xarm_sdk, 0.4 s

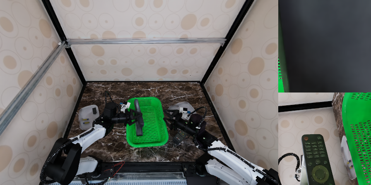R 253 -105 219, 66 72 -21, -18 -12 -98, 72. L 254 54 201, 20 -95 -22, 3 -22 98, 47. Camera -129 65 881, 65 -1 -76, -1 -100 1
right.set_servo_cartesian([252.8, -104.7, 218.7, -102.0, 3.0, -43.4])
right.set_gripper_position(656)
left.set_servo_cartesian([254.3, 54.4, 200.8, 102.6, -0.7, 11.9])
left.set_gripper_position(430)

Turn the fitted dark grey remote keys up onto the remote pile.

right.set_servo_cartesian([265.1, -49.3, 247.8, -89.6, -0.1, -34.3])
right.set_gripper_position(655)
left.set_servo_cartesian([244.5, 7.7, 246.3, 90.2, -0.2, 1.7])
left.set_gripper_position(25)
